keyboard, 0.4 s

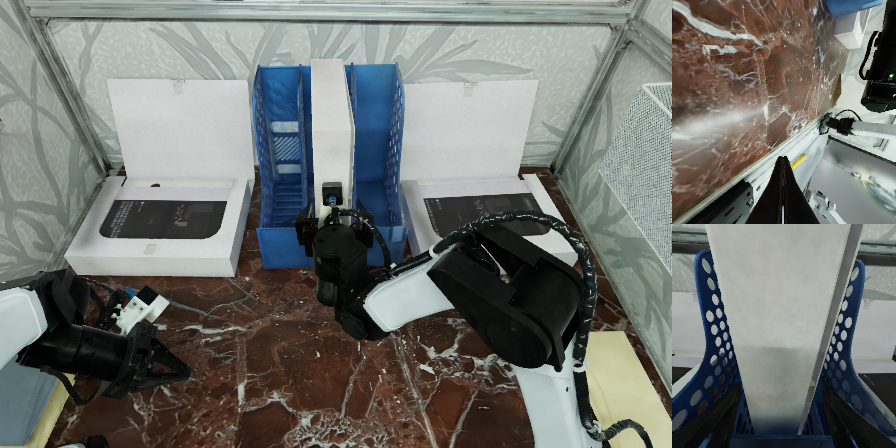R 2 544 551, -1 4 100, 100 -4 1, 83. L -220 601 269, 76 65 9, 64 -76 7, 0. Camera 707, 1 73 68, 100 -1 0

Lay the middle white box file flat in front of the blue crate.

R> a1 w14 x1
